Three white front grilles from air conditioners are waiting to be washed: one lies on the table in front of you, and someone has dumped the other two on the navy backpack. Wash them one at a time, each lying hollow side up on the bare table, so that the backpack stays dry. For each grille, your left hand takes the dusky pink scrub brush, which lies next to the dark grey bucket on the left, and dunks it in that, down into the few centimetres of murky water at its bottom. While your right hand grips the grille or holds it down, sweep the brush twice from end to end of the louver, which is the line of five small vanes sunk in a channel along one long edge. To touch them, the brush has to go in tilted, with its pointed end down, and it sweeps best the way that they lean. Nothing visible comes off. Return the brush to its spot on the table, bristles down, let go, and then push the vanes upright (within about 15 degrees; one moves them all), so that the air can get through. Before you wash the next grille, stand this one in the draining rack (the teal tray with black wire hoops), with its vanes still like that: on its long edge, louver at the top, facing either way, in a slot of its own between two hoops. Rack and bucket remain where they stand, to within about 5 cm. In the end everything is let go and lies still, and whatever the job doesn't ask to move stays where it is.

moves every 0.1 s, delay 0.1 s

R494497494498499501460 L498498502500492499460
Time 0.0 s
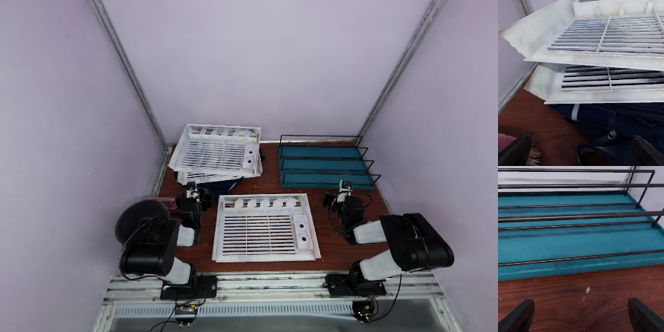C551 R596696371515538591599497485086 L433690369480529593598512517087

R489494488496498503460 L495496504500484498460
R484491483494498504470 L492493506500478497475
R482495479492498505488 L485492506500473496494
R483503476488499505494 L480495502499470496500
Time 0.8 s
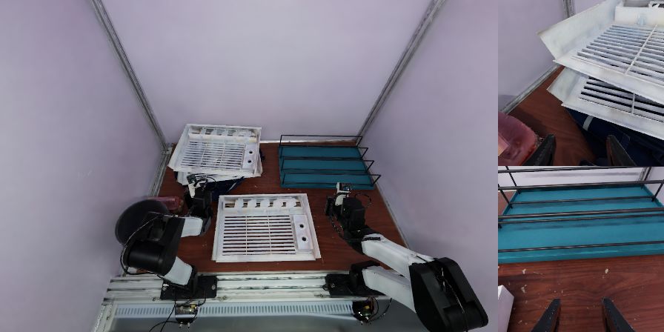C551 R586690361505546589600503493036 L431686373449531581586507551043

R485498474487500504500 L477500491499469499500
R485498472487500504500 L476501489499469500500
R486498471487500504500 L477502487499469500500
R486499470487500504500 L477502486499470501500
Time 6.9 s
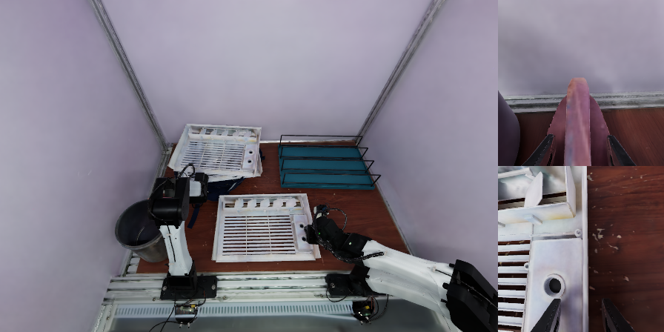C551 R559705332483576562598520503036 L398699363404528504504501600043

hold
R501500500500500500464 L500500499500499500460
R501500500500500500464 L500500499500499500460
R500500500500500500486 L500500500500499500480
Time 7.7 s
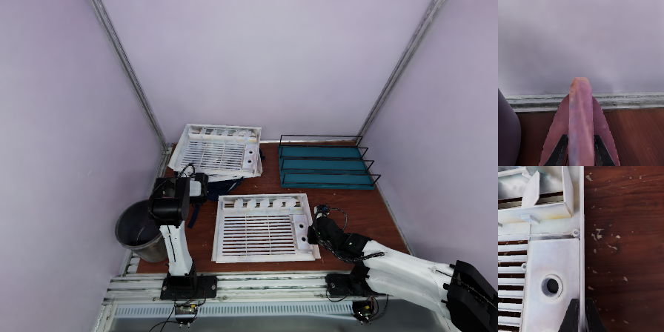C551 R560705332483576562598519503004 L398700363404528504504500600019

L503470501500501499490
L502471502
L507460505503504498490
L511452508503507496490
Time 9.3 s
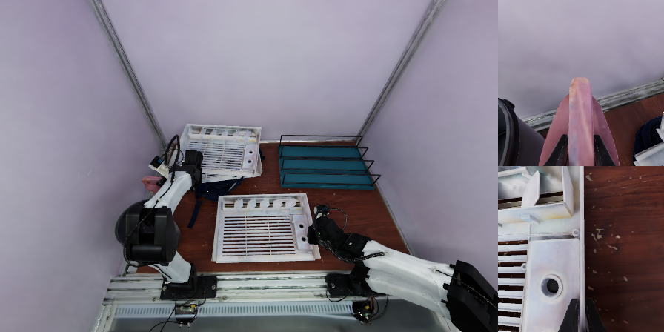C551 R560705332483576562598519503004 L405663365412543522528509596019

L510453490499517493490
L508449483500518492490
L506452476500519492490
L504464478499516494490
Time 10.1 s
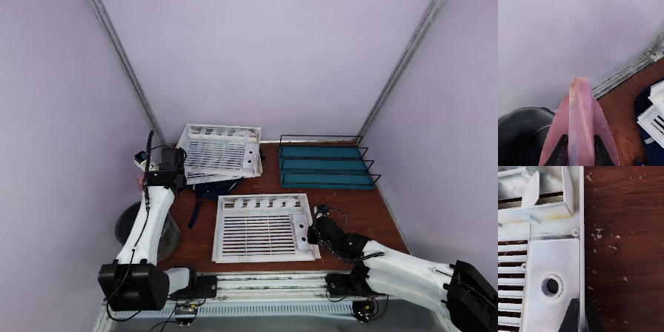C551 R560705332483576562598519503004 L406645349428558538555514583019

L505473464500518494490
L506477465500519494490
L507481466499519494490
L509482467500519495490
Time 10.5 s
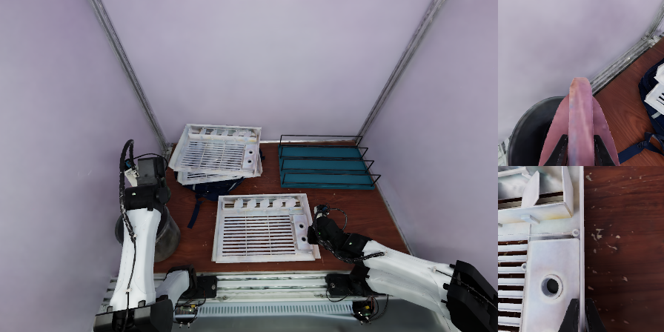C551 R560705332483576562598519503004 L404641334437566541564514575019

L511484469500520495490
L512487470499521495490
L514488474500520495490
L516488481501520497490
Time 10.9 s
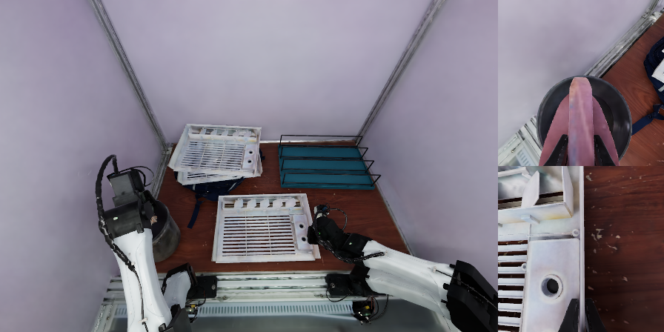C551 R560705332483576562598519503004 L404640320447574541572514569019

L517488488503520498490
L515487495505517500490
L514486499506515501490
L513484502507514503490
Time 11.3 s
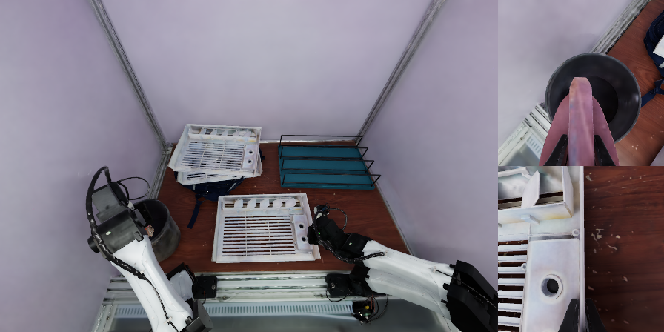C551 R560705332483576562598519503004 L406641313455579542578512561019

L510483501508512503490
L508483501508511504490
L507484502508510504490
L508484504508511505490
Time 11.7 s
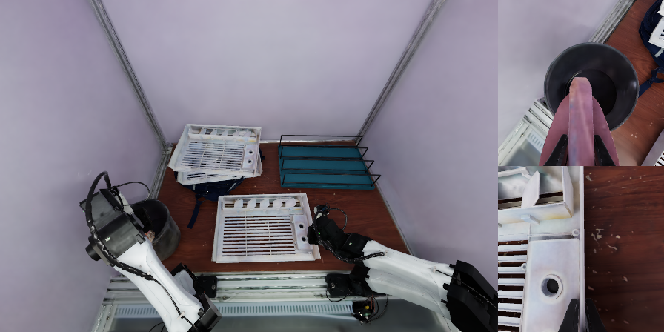C551 R560705332483576562598519503004 L408641310459581542580511558019

L508483504509510505490
L507482506509509506490
L505481509509508507490
L504482511510508507490
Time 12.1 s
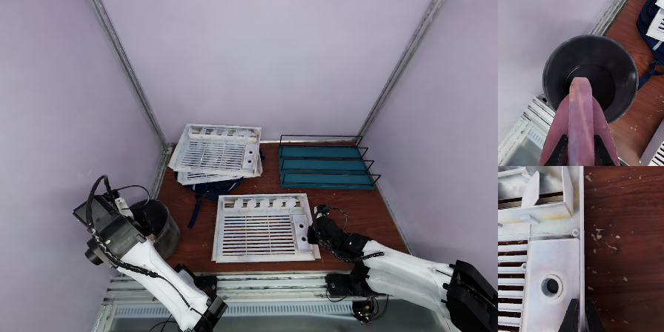C551 R560705332483576562598519503004 L409642308462582542583510555019

L503481511510507507490
L502481511510506507490
L502482511510505507490
L500483510509504506490
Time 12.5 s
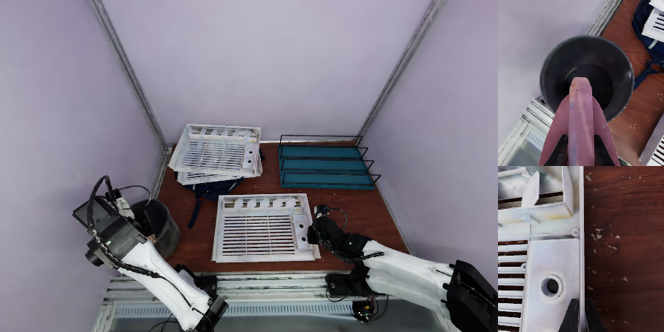C551 R560705332483576562598519503004 L410641308462581545584509553019

L498487509507503505490
L497491507504502504490
L497496504502501502490
L498499501
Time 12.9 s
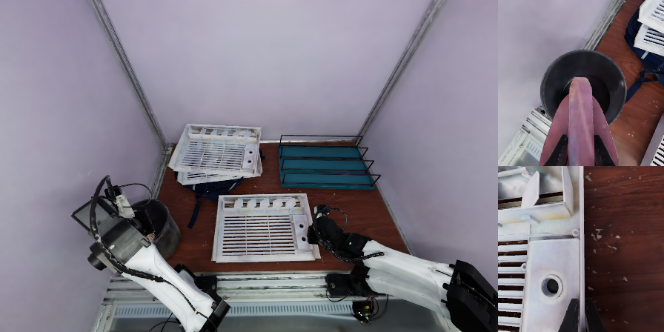C551 R560705332483576562598519503004 L410638310460576551585510552019

hold
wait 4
L494511505497499497490
L488521512495499494490
L483530517493498492490
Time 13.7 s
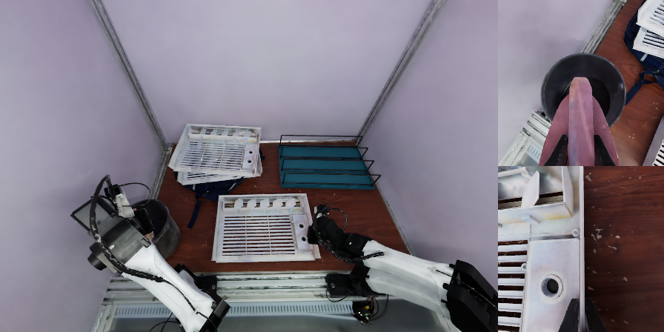C551 R560705332483576562598519503004 L409638311460576552586510551019

L480534519492497491490
L479534519492495492490
L480532518493495493490
L481533517492495493490
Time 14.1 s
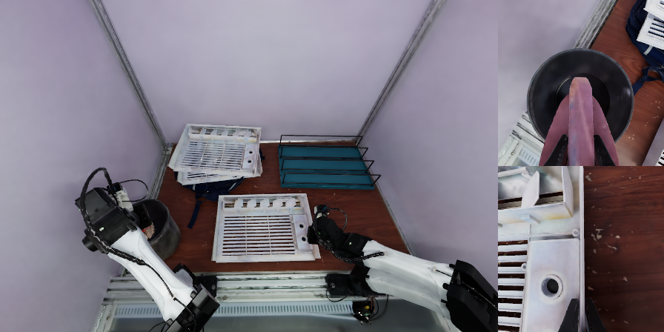C551 R560705332483576562598519503004 L404649319470584545587504550019

L482535517492494493490
L484538516491495493490
L487538513491495493490
L489540510491495493490
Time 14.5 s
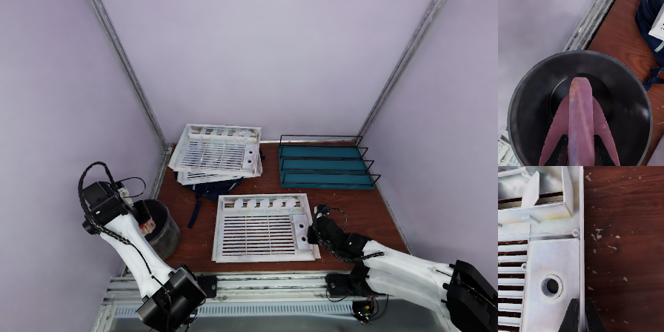C551 R560705332483576562598519503004 L398660325477590538586501552019

L491541508491495493490
L495531503493496495490
L497528501494496496490
L499526499494496496490
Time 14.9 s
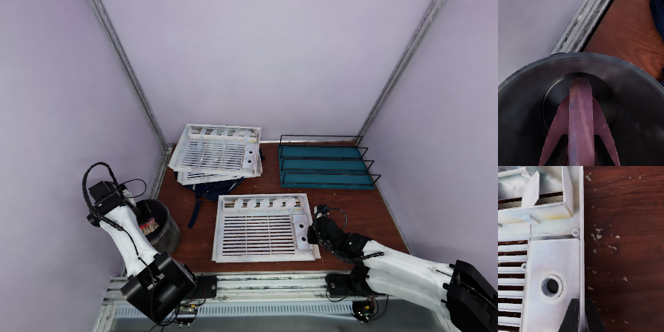C551 R560705332483576562598519503004 L396669328481593533584498554019

L500528498493497495490
L501525497493497495490
L502522496494497496490
L502519496495498497490
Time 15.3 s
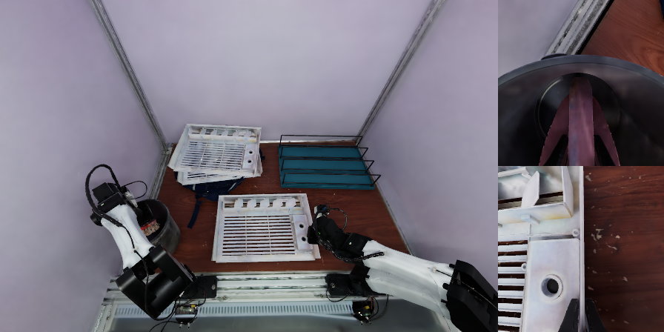C551 R560705332483576562598519503004 L395674329483594530584497555019

L503519495494498497490
L503519495494498497490
L504519494494498496490
L504519494494498496490
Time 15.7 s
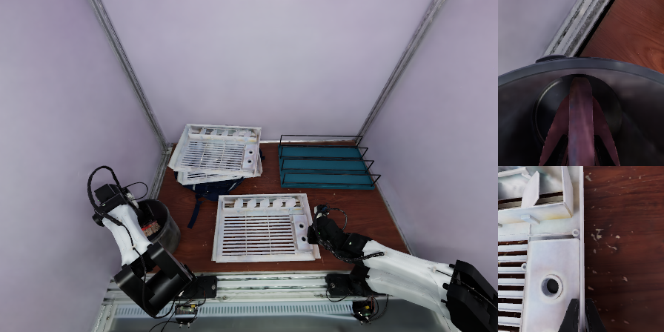C551 R560705332483576562598519503004 L395677329484594530583497555019

L504519494494498496490
L504516493494498497490
L505513493494498497490
L505510493495498497490
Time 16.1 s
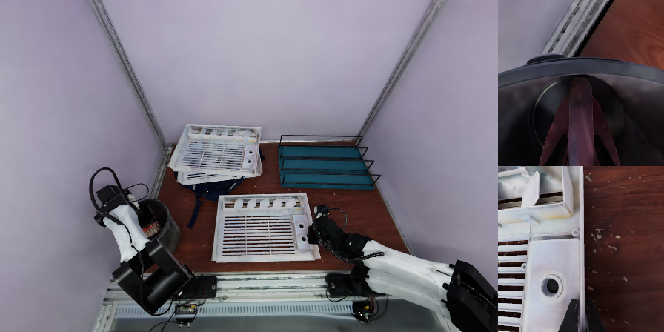C551 R560705332483576562598519503004 L395679329485595529583496556019

L505510493495498497490
L505510492495499497490
L505510492494499497490
L505509493495499498490
L505507494496499498490
L504504495497499499490
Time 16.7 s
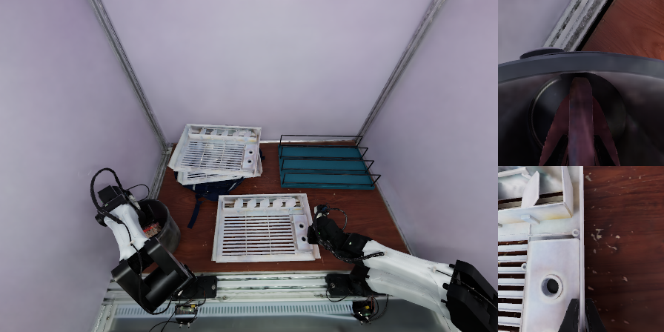C551 R560705332483576562598519503004 L395681329486595526583497556019

L502501496
L501500498
hold
hold
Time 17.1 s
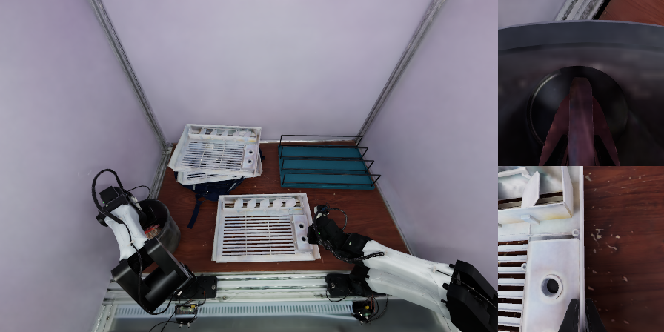C551 R560705332483576562598519503004 L396682327487596524582497557019

hold
L501478499503501503490
L501456498506502506490
L503437494510503511490
L504426491513504514490
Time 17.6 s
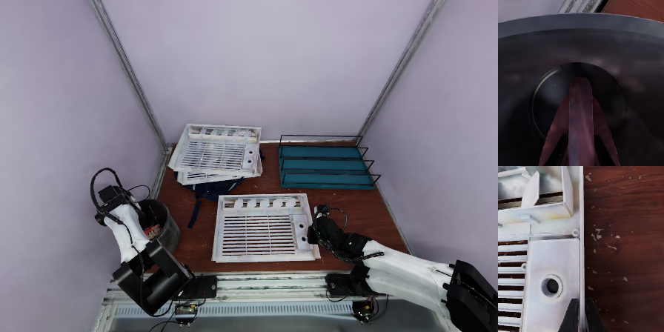C551 R560705332483576562598519503004 L397677327485596525582498557019

L512431481513505514490
L518438474511505513490
L522445470511505512490
L525447470511505512490
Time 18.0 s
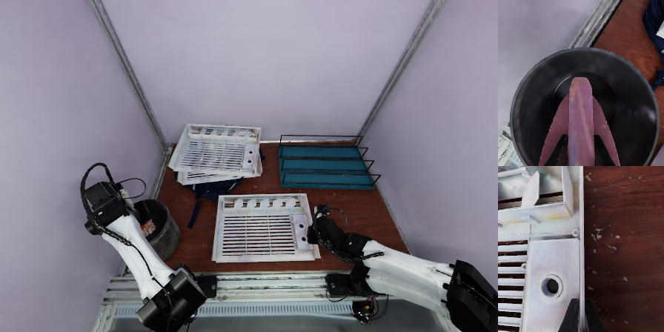C551 R560705332483576562598519503004 L401654320469586540584505555019

L530449475511507511490
L534449480510509511490
L536461499508512505490
L536473514506515499490
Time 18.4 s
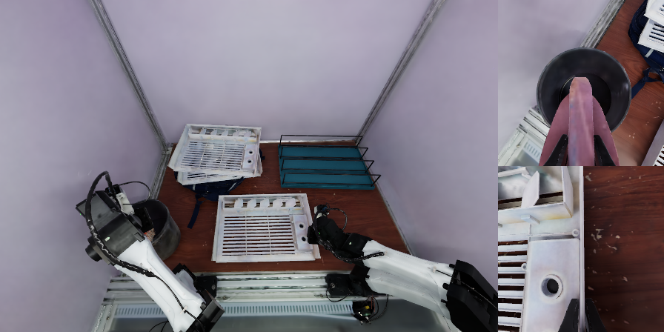C551 R560705332483576562598519503004 L411638312461577551586510551019

L535487525503516495490
L530493526501512493490
L528496526501509494490
L527496526503507494490
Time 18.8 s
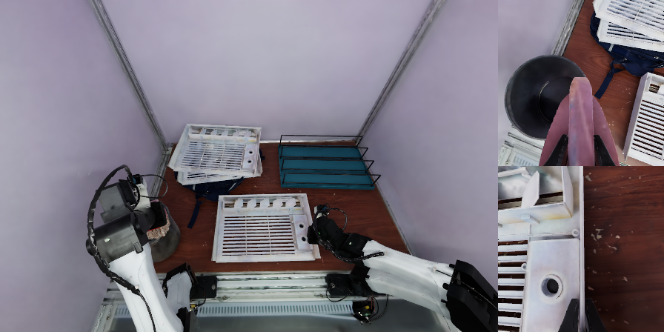C551 R560705332483576562598519503004 L423637319479580557595504530019

L526499525503506495490
L526502527504505495490
L525505528504505495490
L526508529504505495490
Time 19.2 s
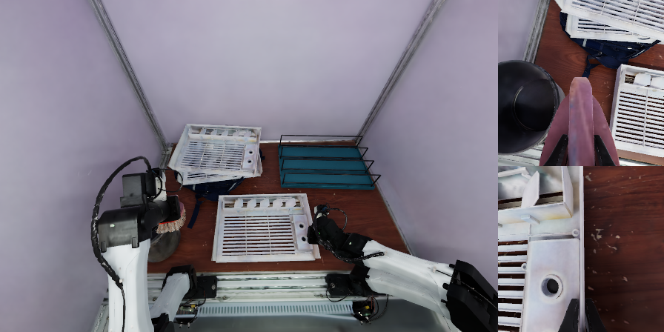C551 R560705332483576562598519503004 L434639325493582556599498516019

L526508530504505495490
L528509531505505495490
L529509532505505495490
L530510533505506495490
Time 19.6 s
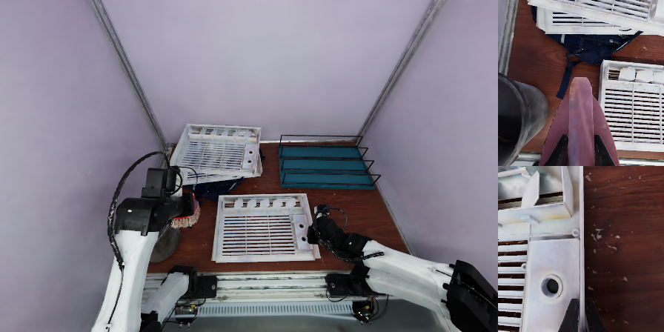C551 R560705332483576562598519503004 L444646331502585553600493506019

L530510533505506494490
L531510533505507494490
L534509531505507493490
L536509531504508493490
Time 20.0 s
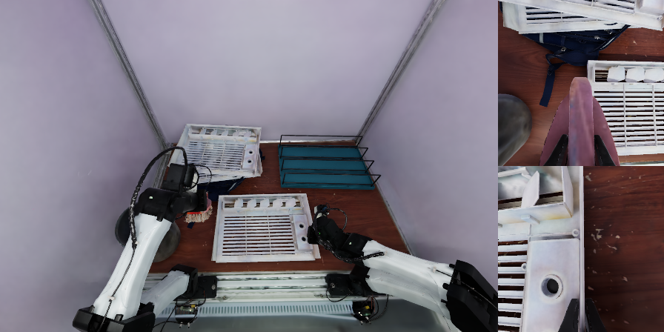C551 R560705332483576562598519503004 L452653338508586550600491499019

L538510531504509492490
L538511531504509492490
L539512530504509492490
L540511529504509491490
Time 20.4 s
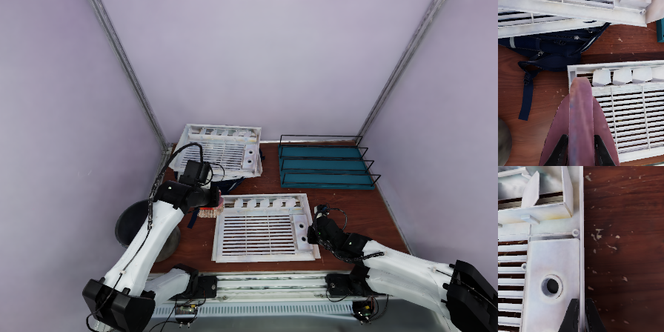C551 R560705332483576562598519503004 L462660344516587547599487490019

L538514527504509491490
L535517525504508492490
L525510520504506493490
L518510516505504494490
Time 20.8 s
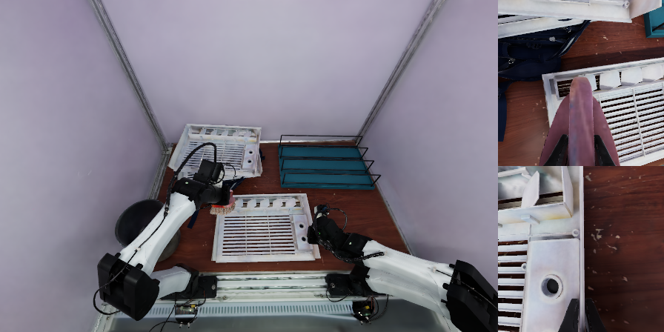C551 R560705332483576562598519503004 L471668350523587543597483483019

L511510513506502495490
L509513510506502495490
L508510510505502496490
L508504511506502495490
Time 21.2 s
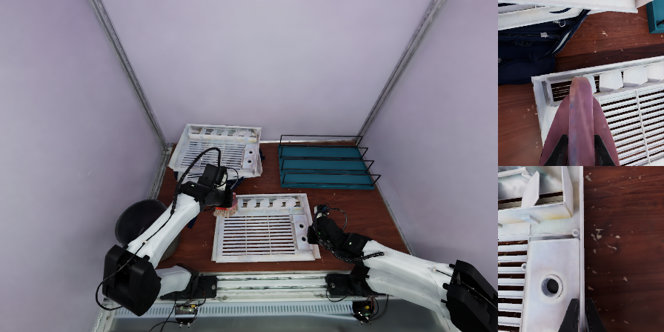C551 R560705332483576562598519503004 L473675350525587542597481482019

L508500512506501495490
L508501511506501496490
L507502509505501496490
L506502509505501497490
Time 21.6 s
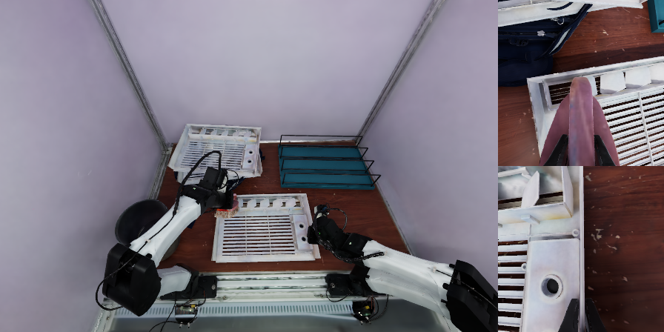C551 R560705332483576562598519503004 L474678351526586543596480481019

L506503508504501497490
L505502507503501497490
L505500506503501497490
L505499505502501498490
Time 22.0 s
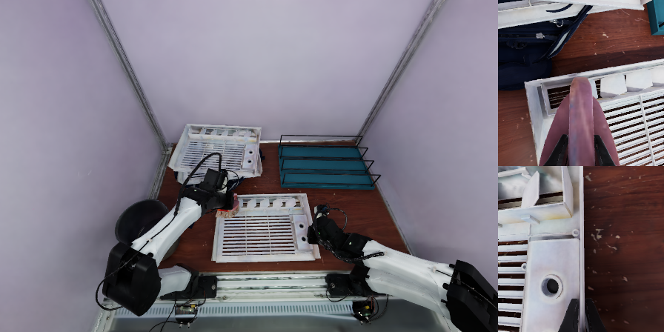C551 R560705332483576562598519503004 L474680352527585545596480481019

L505498505502501498490
L504498505502501498490
L504498505502501498490
L504498505502501498490
L504498504
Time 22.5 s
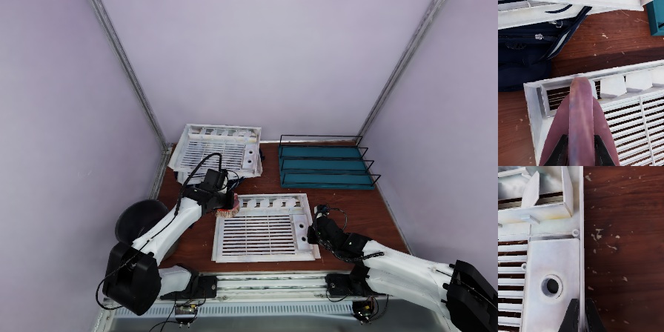C551 R560705332483576562598519503004 L474680353527585545596480481019

L503498503
L501498502
hold
hold
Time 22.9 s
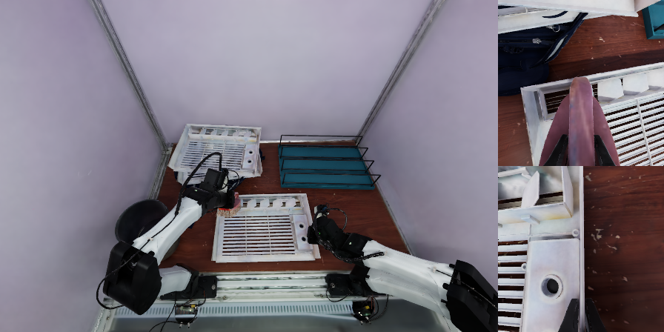C551 R560705332483576562598519503004 L475679353528584546596479480019

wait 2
L512507501
L524513502
L531499502
L529480502
